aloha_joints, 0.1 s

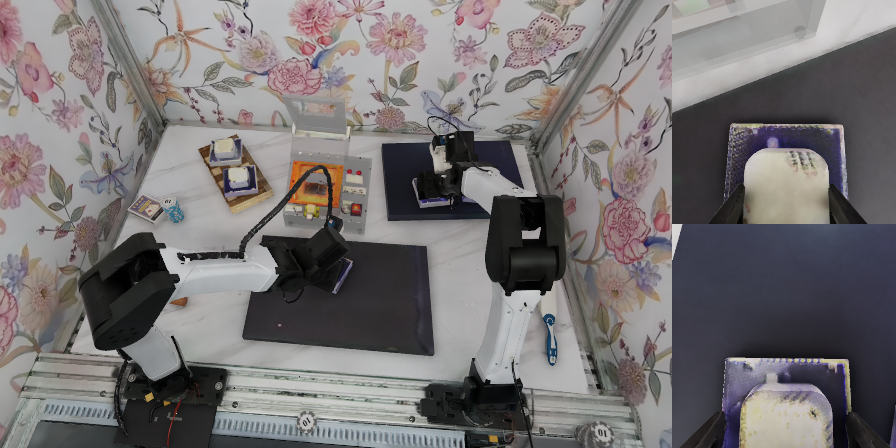R joints 6 119 85 -21 -4 -5, 516 -241 61, 55 12 -82, 21 -98 0, 77. L joints -55 96 54 -18 -17 -28, 264 18 63, 53 -22 -82, -38 -93 1, 51. Camera -149 -29 865, 55 4 -83, 7 -100 1
[-0.953, 1.669, 0.941, -0.314, -0.293, -0.487, 0.54, 0.108, 2.084, 1.484, -0.372, -0.061, -0.092, 0.82]

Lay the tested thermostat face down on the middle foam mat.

[-0.949, 1.669, 0.934, -0.314, -0.281, -0.479, 0.95, 0.112, 2.088, 1.498, -0.389, -0.048, -0.087, 0.39]
